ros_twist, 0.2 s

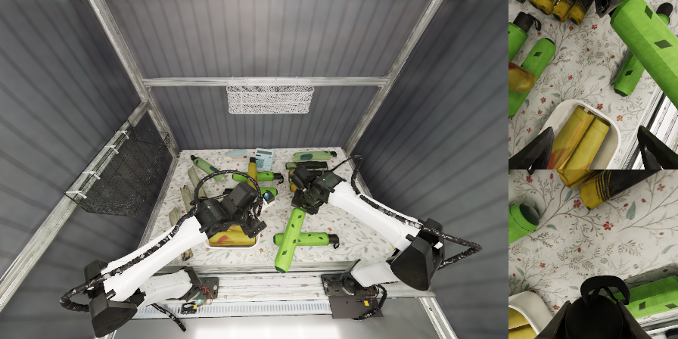R 267 -141 147, 23 2 -97, -44 -89 -13, 40. L 195 46 211, 30 -49 -82, -87 -49 -2, 75. Camera -53 57 795, 63 -1 -77, -2 -100 -1

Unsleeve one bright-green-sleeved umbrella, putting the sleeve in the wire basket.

right_twist: {linear: {x: -0.007, y: -0.048, z: -0.002}, angular: {x: 0.04, y: -0.04, z: -0.70}}
right_gripper: {position: 0.000}
left_twist: {linear: {x: -0.009, y: -0.034, z: 0.009}, angular: {x: -0.02, y: 0.01, z: -0.14}}
left_gripper: {position: 0.076}
